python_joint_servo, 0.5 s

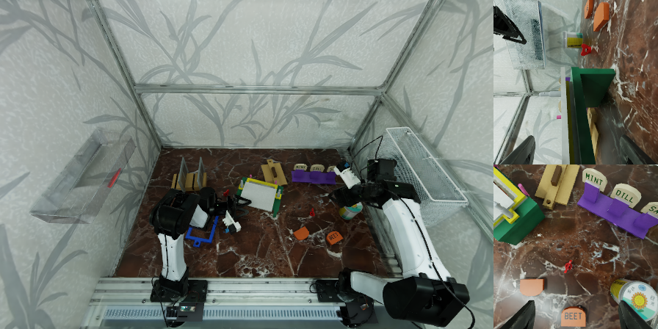R joints -8 70 70 -61 -19 -30, 290 -293 232, 51 25 -82, 44 -90 0, 72. L joints -15 114 34 63 64 103, 305 56 88, 13 -98 -13, -7 12 -99, 75. Camera -115 62 886, 64 -1 -77, 0 -100 1
right.servo_j([-0.148, 1.217, 1.230, -1.072, -0.323, -0.526])
right.gripper.move(0.072)
left.servo_j([-0.256, 1.995, 0.588, 1.103, 1.120, 1.806])
left.gripper.move(0.075)

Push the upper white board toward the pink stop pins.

left.servo_j([-0.481, 1.868, 0.405, 1.271, 0.454, 1.649])
